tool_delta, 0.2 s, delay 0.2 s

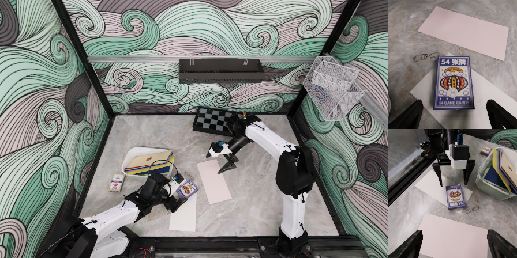R 85 716 417, -70 60 -37, -49 -3 87, 84. L -67 838 339, 60 68 42, 60 -4 -80, 85. Camera 884, 0 76 65, 100 0 0

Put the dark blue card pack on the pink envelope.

R489498509504496502501 L508498500503503501501
